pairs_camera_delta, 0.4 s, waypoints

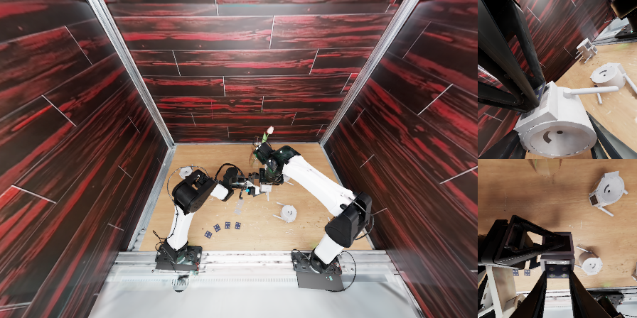R 138 112 686, 1 47 88, 100 5 -4, 32. L 135 132 742, 100 5 -3, -4 99 14, 72. Camera 795, -1 -63 -78

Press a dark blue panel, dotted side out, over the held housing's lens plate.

R: grip=+15 | L: grip=-41
